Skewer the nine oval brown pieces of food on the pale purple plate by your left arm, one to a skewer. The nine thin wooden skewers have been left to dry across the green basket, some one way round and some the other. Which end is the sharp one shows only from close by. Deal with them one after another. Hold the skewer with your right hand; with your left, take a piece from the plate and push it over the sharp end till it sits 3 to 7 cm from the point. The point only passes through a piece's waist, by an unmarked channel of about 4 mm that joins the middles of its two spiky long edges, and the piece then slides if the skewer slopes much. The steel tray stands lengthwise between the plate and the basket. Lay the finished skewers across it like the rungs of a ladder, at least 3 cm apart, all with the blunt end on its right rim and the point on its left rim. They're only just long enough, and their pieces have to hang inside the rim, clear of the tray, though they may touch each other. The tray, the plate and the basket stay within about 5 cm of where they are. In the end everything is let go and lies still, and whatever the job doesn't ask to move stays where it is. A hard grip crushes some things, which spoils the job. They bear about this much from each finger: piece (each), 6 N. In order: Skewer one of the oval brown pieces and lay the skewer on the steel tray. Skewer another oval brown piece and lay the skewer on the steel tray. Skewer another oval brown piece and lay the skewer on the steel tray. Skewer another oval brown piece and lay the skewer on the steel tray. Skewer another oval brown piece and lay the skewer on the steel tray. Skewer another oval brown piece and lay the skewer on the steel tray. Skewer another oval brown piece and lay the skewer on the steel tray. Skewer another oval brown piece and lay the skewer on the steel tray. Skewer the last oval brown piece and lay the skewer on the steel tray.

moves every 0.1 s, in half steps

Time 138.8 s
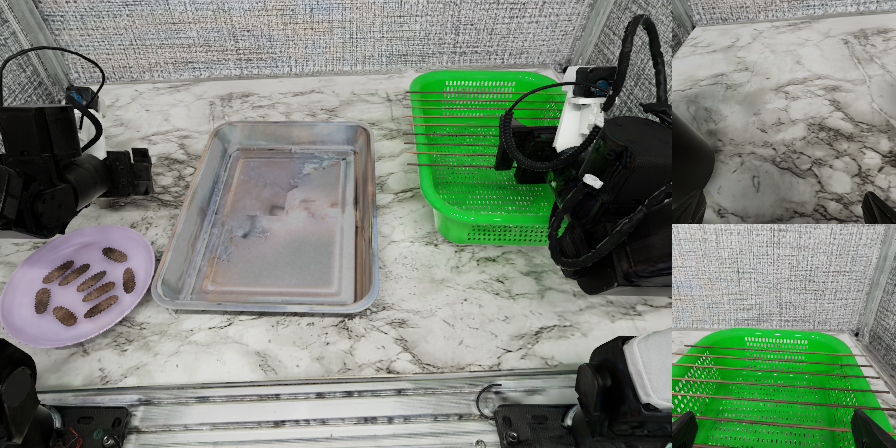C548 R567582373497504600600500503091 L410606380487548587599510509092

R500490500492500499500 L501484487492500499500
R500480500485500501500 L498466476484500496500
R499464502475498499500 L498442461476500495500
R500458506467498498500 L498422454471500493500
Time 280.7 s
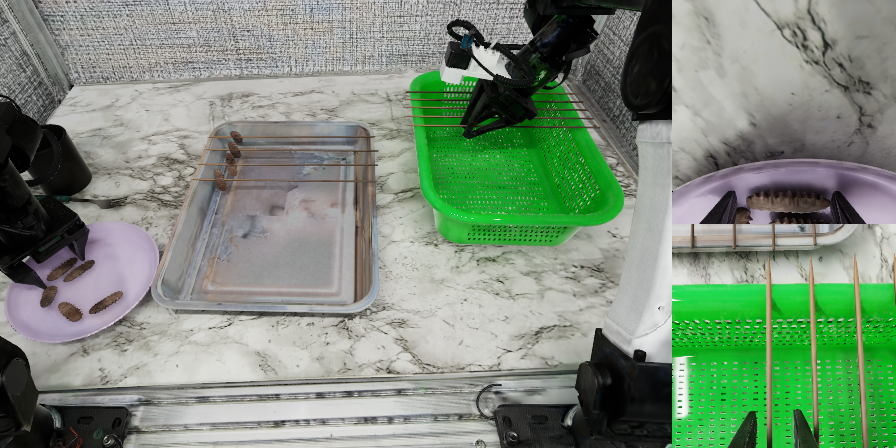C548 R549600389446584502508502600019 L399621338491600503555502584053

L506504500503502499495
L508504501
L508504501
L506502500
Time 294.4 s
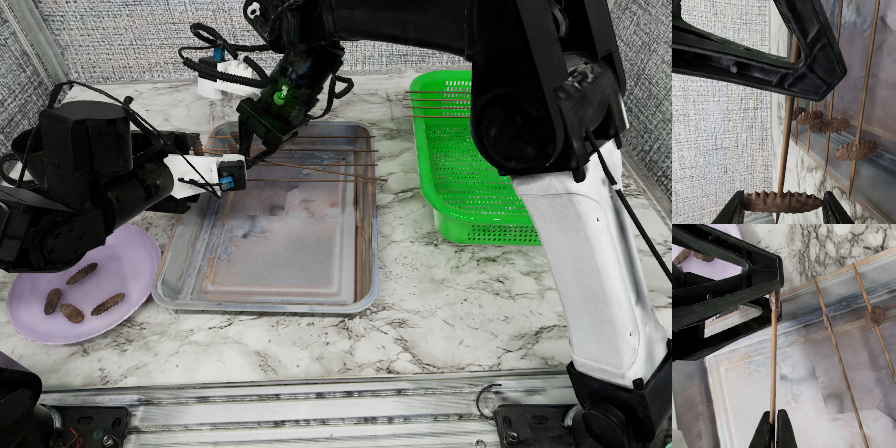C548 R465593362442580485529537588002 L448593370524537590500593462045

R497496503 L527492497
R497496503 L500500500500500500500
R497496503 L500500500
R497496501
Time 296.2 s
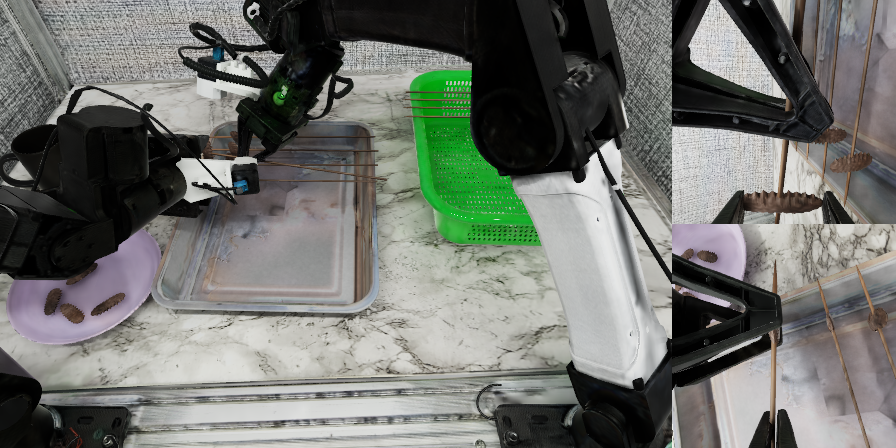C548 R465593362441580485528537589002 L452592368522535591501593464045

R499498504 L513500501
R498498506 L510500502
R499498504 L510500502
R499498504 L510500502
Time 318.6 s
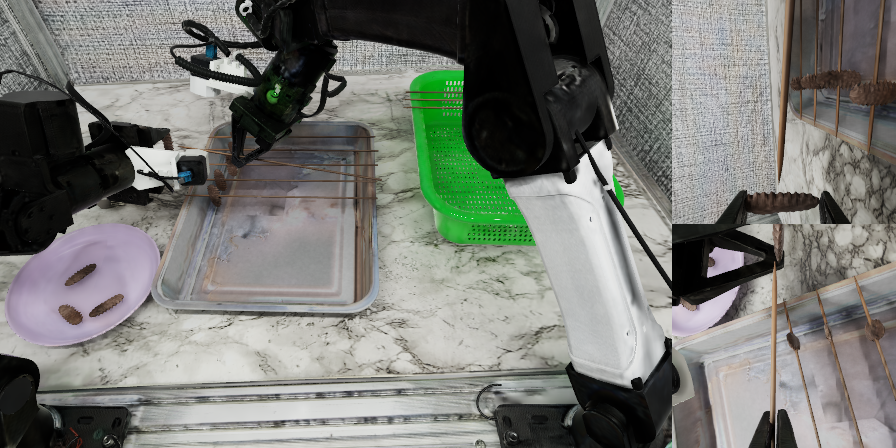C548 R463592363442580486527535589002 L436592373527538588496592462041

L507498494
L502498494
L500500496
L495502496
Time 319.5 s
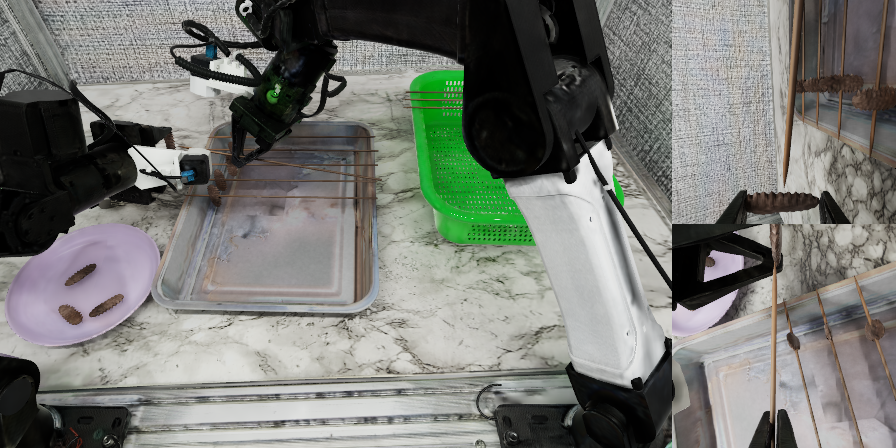C548 R463592363442580486527535589002 L437592373527537589496592462041

L499504497
L499504497
L498504499
hold
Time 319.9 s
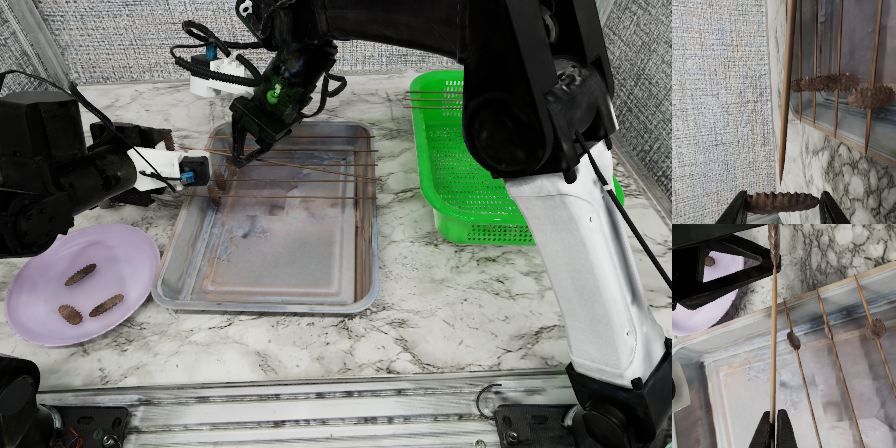C548 R463592363442580486527535589002 L437592372526538589496592462041

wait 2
L507500498
L512502496
L514502497
L512500496
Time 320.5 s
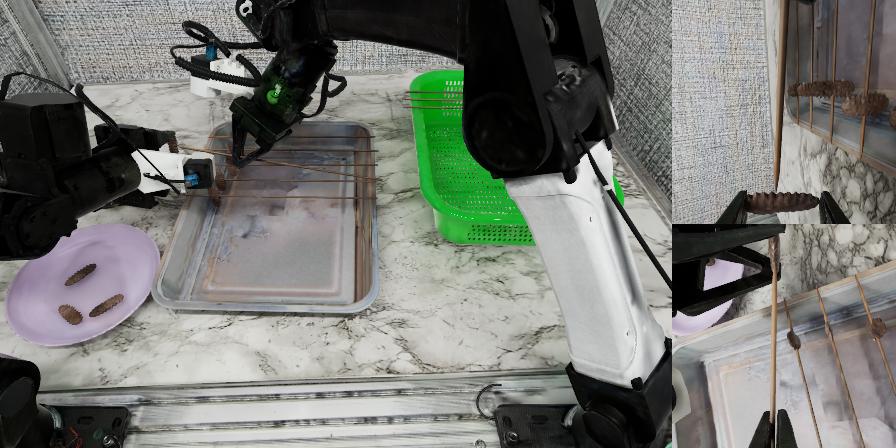C548 R463592363442580486527536589002 L439593372527539588496592461041

L511498498
L514498497
L516498497
L516496497
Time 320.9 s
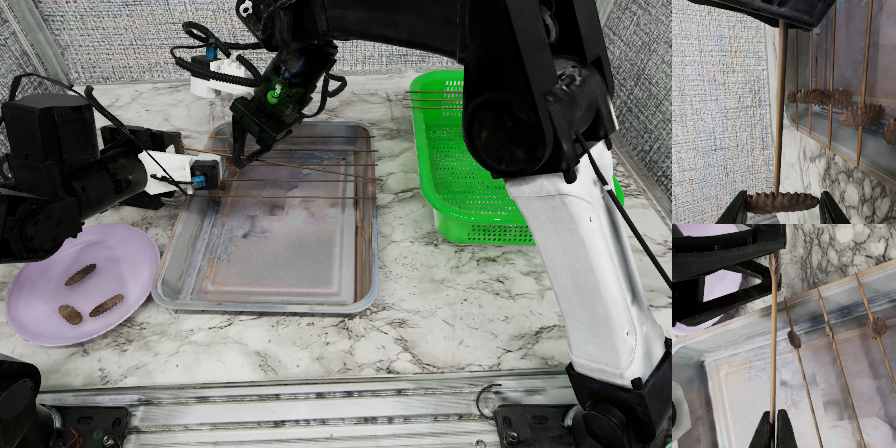C548 R463592363442580486527536589002 L441593371527539588495592461041

L511498498
L513496499
L515498499
L515498499
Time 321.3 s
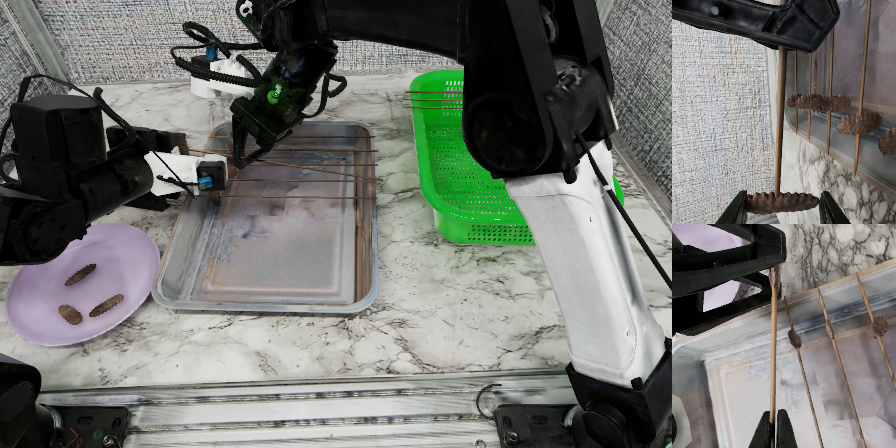C548 R463593362442580486527536589002 L442593371526539588495592461041

R497498501 L517498500
R497498503 L519498501
L516498502
L518498503
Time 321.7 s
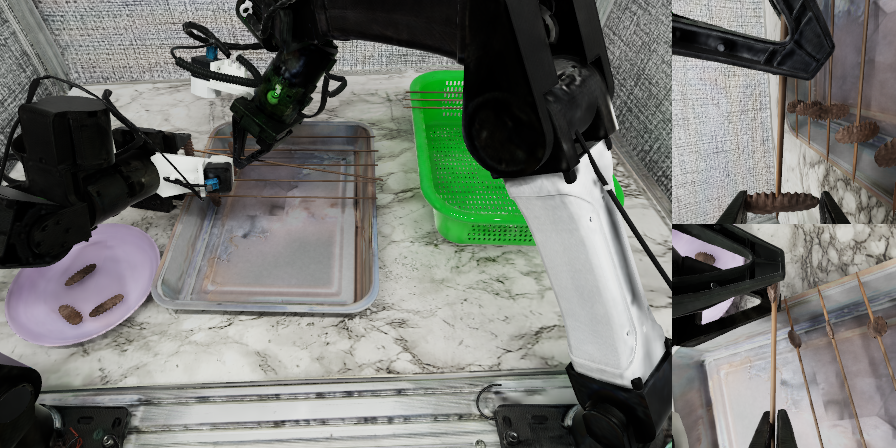C548 R464593362442580486528536589002 L445593370526538589495592462041

L518500503
L518500503
L521500501
L523498500
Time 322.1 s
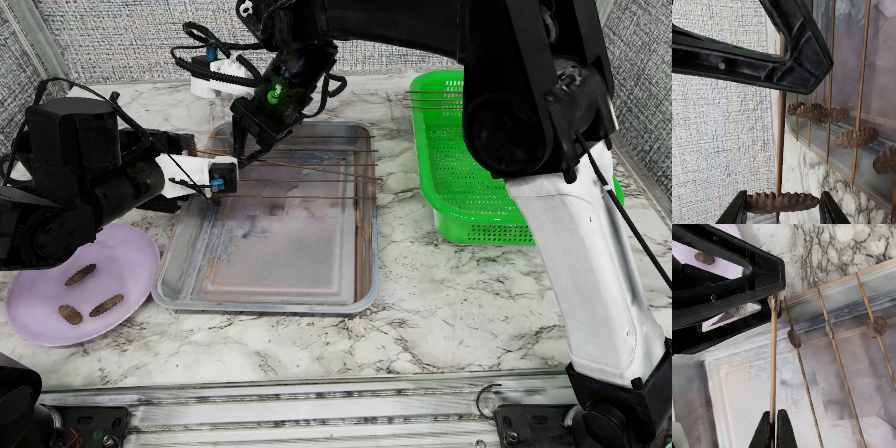C548 R464593362442580486528536589002 L446592370525538589496592462041

L523500500
L523500500
L523498500
L522500500
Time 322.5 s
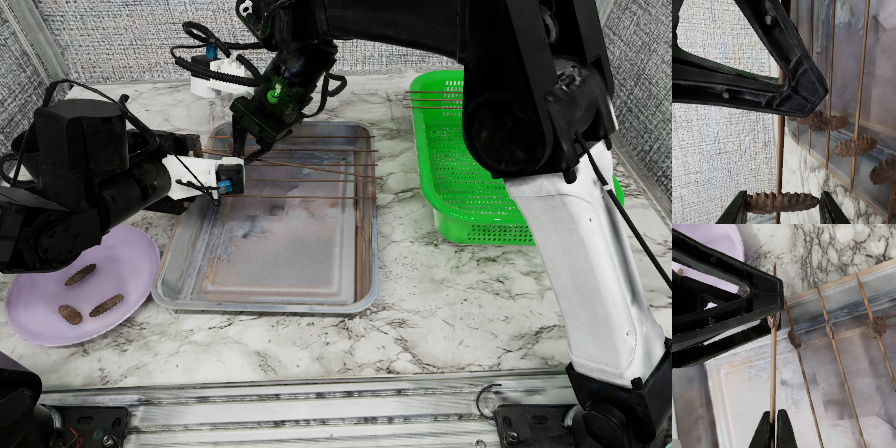C548 R463592362442580486528536589002 L448592369525537589496593463041

L522500498
L523500496
L523500496
L520500499
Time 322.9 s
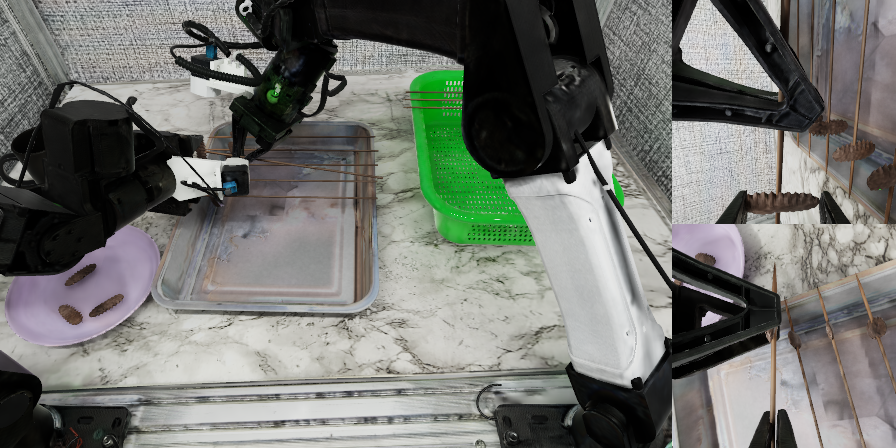C548 R463592362442580486527536589001 L449592368524537590496593463041

L517500500
L517500500498506499500
L517500500498506499500
L517500500498506499500
L515502501498506499500
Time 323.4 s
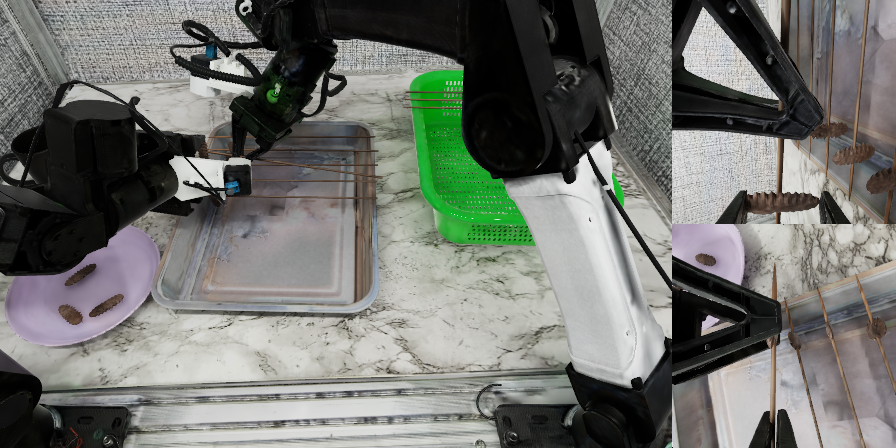C548 R463592363442580486527536589002 L451592368525537590496593463041

L510502502
L506502500
hold
R503500497
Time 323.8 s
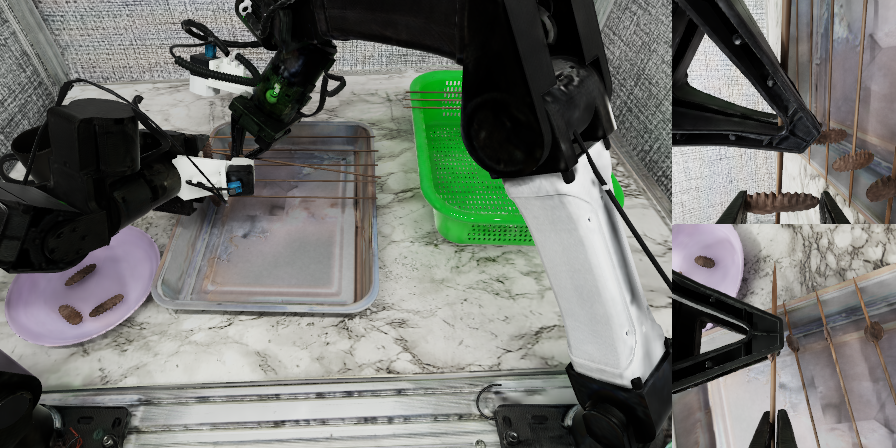C548 R463592363441580486527535590002 L452592368526537589496593463041

R503500497
R503500497
R503500497
R503500497
R501500496
R501500496
R503500497
R503500497
R503500497
R501500496
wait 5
L497500501500500500526
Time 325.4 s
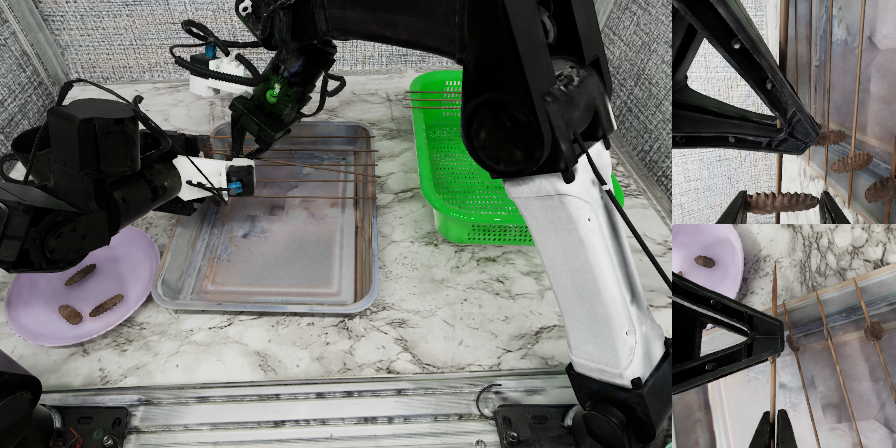C548 R463592363441580486527535590002 L452592368527538589495592462047

L497500501500500500526
L497498501500498500516
L499492502
L499490504
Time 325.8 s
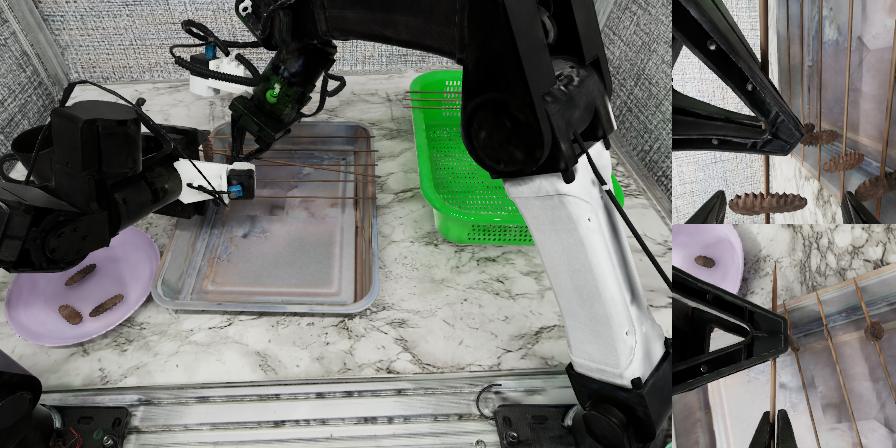C548 R463592363441580486527535590002 L452593368527540588494592460067

L499488504
L489480483
L480476462500496500500
L464478448490486503500
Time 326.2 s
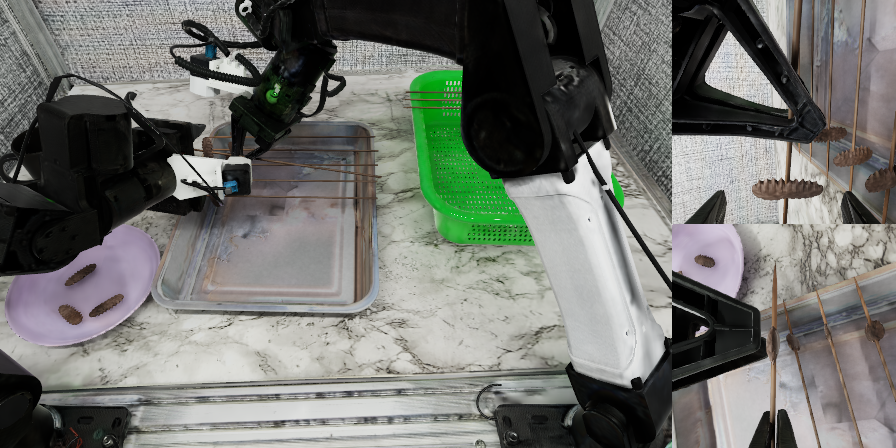C548 R463592363442580486527535589002 L452590367527538589496592462067

L447500442476478506500
L433530445459468512500
L427538449451464516500
L427532451451462516500
